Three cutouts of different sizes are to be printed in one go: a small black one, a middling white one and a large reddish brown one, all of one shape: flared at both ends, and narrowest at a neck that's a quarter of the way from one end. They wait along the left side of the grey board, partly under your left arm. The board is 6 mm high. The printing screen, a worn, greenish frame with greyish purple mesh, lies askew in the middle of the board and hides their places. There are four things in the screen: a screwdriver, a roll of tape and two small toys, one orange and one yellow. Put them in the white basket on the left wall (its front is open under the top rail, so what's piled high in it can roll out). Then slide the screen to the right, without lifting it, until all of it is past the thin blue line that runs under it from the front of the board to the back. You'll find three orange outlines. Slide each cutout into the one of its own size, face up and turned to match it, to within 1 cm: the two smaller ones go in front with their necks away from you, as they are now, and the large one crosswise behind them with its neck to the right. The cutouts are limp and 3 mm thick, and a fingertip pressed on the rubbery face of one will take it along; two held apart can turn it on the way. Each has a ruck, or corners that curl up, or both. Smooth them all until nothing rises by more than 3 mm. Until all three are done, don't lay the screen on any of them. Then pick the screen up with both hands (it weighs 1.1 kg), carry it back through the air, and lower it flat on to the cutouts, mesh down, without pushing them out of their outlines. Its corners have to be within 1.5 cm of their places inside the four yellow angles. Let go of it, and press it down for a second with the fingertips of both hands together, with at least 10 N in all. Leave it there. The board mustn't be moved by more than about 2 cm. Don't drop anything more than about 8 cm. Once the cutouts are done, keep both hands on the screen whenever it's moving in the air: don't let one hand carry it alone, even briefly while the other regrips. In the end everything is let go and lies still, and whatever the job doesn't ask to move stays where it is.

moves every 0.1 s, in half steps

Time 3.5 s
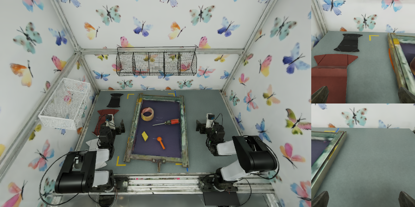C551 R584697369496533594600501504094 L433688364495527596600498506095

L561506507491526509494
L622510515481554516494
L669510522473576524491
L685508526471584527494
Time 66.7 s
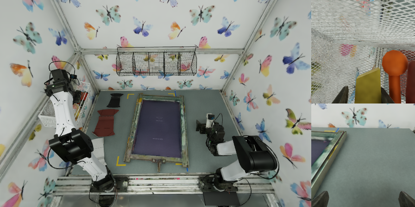C551 R584697369496533594600500504094 L379642374456576547589543515042

L542392496520500506500
L548364499531498510500
L542356496534494511500
L538358491534492511500
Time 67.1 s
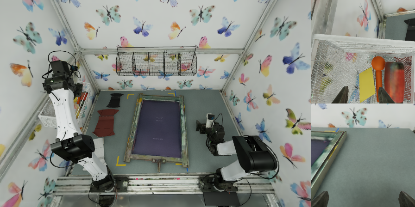C551 R584697369496533594600500504094 L387625375456569557589543516042

L557392489530490503500
L579436489524490495500
L611492487516492482500
L630506481519490475500
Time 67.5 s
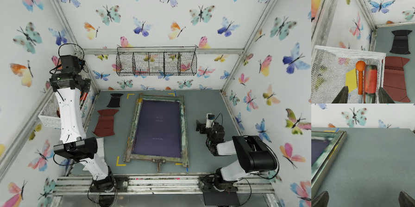C551 R584697369496533594600500504094 L404621376460569561591538516042

L632510471525488473500
L625508470531486472500
R481488525491502500500 L599526467533488476500
R460476552480504500500 L581546466531492477500
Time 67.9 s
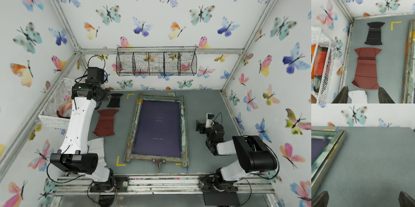C551 R583696371496535594600500504094 L427635368472575560596526512042

R446464572474506501500 L565570460528496480508
R446468574468510502500 L558574464528500480508
R456500561458516500500 L562580467531506481508
R459524555451516499500 L566582471530508479505
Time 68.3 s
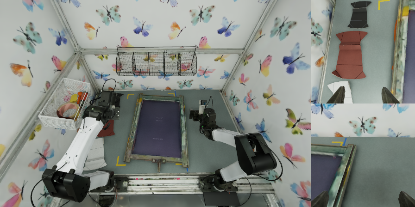C551 R572685387496541591600502504094 L438658356480578559598519507052

R458550553447516496491 L570584474529510477507
R459558550447516496491 L571584478528510476505
R457564549450516497486 L571586478528510476506
R455564550454514497490 L576588478526510475500
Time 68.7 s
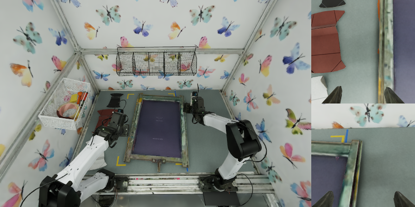C551 R562689400499558581600503499079 L448683344492581559599513497060

R454566553454514497485 L577588479525510473506
R454566553456514496490 L578590483524510471505
R473550526465512496495 L557540504526502475500
R494538496476510496500 L539490526529496477500
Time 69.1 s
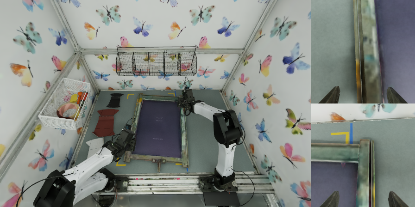C551 R554695410502570571600503495067 L457703335502582557599507487065

R509528476482508495500 L527450547530492479500
R508516485489506496500 L518452542525492484500
R506510490494504496500 L511460532521492488500
R504506494496504495500 L509464529520494491500
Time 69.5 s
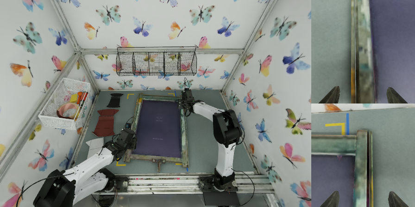C551 R555698408504574567600501493067 L459701337505578562599502489065

R503504496 L507466525516494492500
L502474519512496497500
L500482513506496499500
L500488509
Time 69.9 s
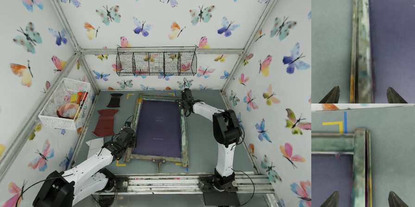C551 R556697407506574567600500492067 L459698340506575566600500491065

L500492504
R499504503
hold
hold
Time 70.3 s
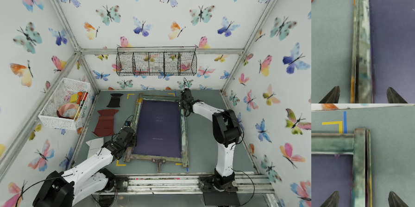C551 R556698408506575566600500492067 L459697341505574567600500492065

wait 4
R497514508 L498514505
R494528516 L496526511
R496542515 L496540511
R496546511 L498552505
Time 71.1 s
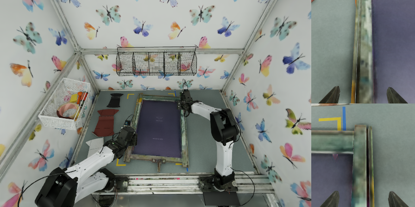C551 R555703409506576565600499492067 L459699342504574567600500494065

R498540505 L501558497
R499540503 L501558497
R501546497 L503548501
R502550495 L503544501
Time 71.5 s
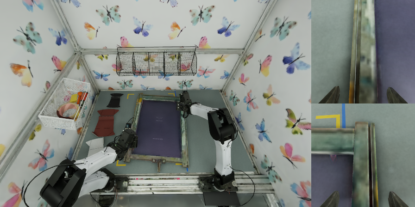C551 R555708410506574567600500492067 L459707342503575566600501494065

R502544495 L503536501
R502536495 L502532499
R502526495 L501526497
R504522494 L500522496
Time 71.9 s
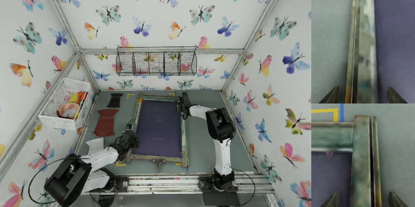C551 R554711410506574567600500492067 L459710343504574567600500494065

R503520492 L498518492
R503518492 L498518490
R504518489 L497520488
R504518489 L496520486
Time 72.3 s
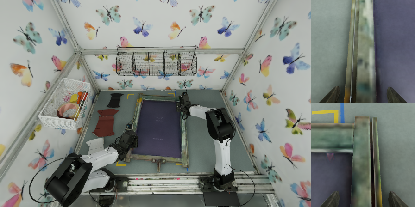C551 R554711411506574567600500492067 L460710343505573568600499494065

R504520489 L494520487
R503516492 L495518489
R503508496 L497510495
L499504498
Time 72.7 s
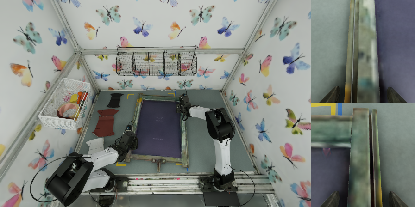C551 R555714409506575566600500492067 L459712342505574567600500492065

hold
hold
hold
hold
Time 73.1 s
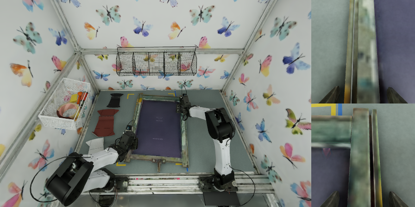C551 R555714410506574567600500492067 L459712342505574567600500492065

R509498500500498500482 L504500498500500500483
R517498503500498500482 L508498498500500500483
R530496503500498500490 L520498500500498500490
R544492510 L529498500
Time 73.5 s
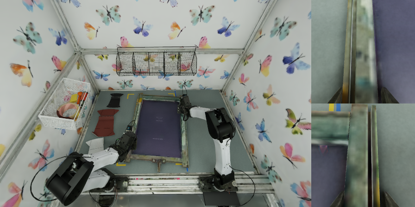C551 R556715409505575566600500493049 L460713342504574567600502492049

R556488511 L545496501
R567484511503500496500 L561492502
R590484508503502492500 L586490499500498491500
R604484504502502490500 L600488501501498488500
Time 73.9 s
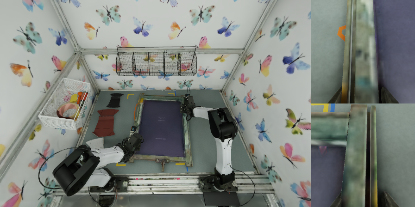C551 R562715411501574567600502497049 L466714341500574567600506493049

R614484502499504489500 L609486502501496488500
R617484500499504487500 L612484503500494487500
R617482500499502487500 L610486499501494488500
R615484499499500487500 L609486497501492488500
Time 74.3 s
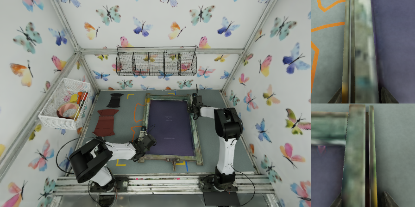C551 R576715412502574567600500497049 L482714341501575567600505493049

R614484497499500487500 L608488495501492488500
R614482497499500487500 L607488496502492490500
R614484497498500486500 L604486495502492490500
R612482498499500487500 L604486495503492492500
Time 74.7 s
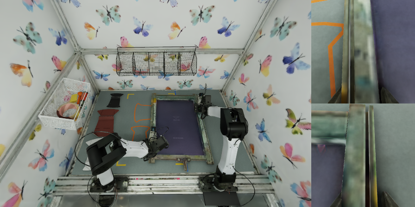C551 R590715413503574567600497499049 L497714340501575566600504494049

R610482499499500487500 L605486493501492493500
R611482501499500487500 L605488493501492493500
R611482505499500487500 L606488490501492493500
R608482509499500487500 L603488489502494495500
